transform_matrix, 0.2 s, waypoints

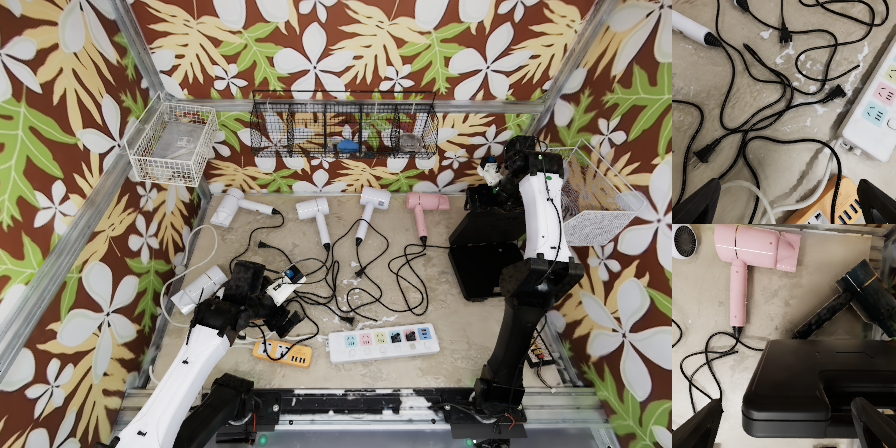R 467 -360 239, 35 3 -94, 8 -100 0, 95. L 210 181 155, 39 -48 -78, -77 -64 1, 95. Camera -108 68 887, 62 -1 -78, -1 -100 0
right matrix: 0.934 0.082 0.348 0.467 0.076 -0.997 0.031 -0.360 0.350 -0.003 -0.937 0.239; gripper: 0.095
left matrix: 0.508 -0.766 0.394 0.210 -0.594 -0.643 -0.484 0.181 0.624 0.012 -0.781 0.155; gripper: 0.095

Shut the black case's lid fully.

right matrix: 0.944 0.082 0.320 0.473 0.076 -0.997 0.031 -0.361 0.322 -0.005 -0.947 0.224; gripper: 0.096
left matrix: 0.507 -0.768 0.392 0.210 -0.595 -0.641 -0.486 0.181 0.624 0.013 -0.781 0.155; gripper: 0.096
